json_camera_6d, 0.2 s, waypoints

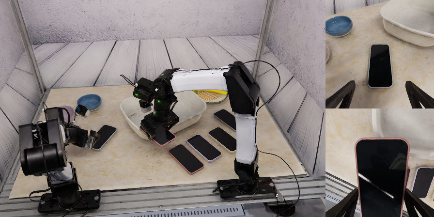R -14 89 1084, -8 71 70, 79 -38 48, 76. L -300 102 1155, 36 2 93, 90 24 -36, 86. Camera 865, -1 -80 -60
{"right": {"position": [-0.014, 0.089, 1.084], "rotation": [-0.609, -0.595, 0.525, 0.789, -0.384, 0.480], "gripper": 0.076}, "left": {"position": [-0.300, 0.102, 1.155], "rotation": [0.234, -0.970, -0.069, 0.902, 0.243, -0.357], "gripper": 0.086}}

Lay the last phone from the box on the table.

{"right": {"position": [-0.006, 0.131, 1.057], "rotation": [-0.580, -0.655, 0.484, 0.797, -0.335, 0.502], "gripper": 0.035}, "left": {"position": [-0.300, 0.102, 1.154], "rotation": [0.230, -0.971, -0.066, 0.904, 0.238, -0.356], "gripper": 0.087}}
